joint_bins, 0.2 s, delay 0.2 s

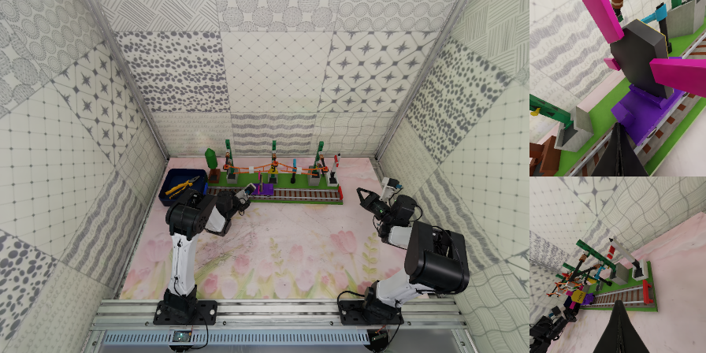R joints -22 89 29 47 -44 34, 396 -337 159, 91 38 -17, 17 -71 -69, 0. L joints -18 126 46 67 9 36, 478 127 53, 87 -44 -23, -49 -70 -52, 0. Camera -135 44 878, 64 0 -76, 0 -100 0

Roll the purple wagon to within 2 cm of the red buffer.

128 128 128 128 128 128 0 114 131 139 118 114 125 0
